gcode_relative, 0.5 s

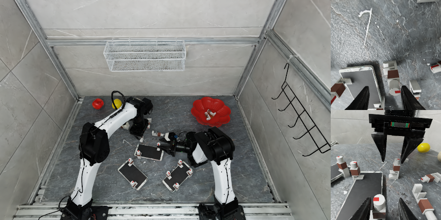R 328 -31 60, 24 96 -11, 97 -24 3, 39. L 377 83 75, -3 4 -100, 94 -33 -4, 44. Camera -122 -57 879, 65 0 -76, -1 -100 0

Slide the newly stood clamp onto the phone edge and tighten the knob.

T1 G91 G1 X0.3 Y-0.1 Z-0.9 A-0.1 B0.4 C0.0 S39.7
T2 G91 G1 X-0.8 Y-0.1 Z0.0 A0.1 B0.0 C-0.1 S43.6
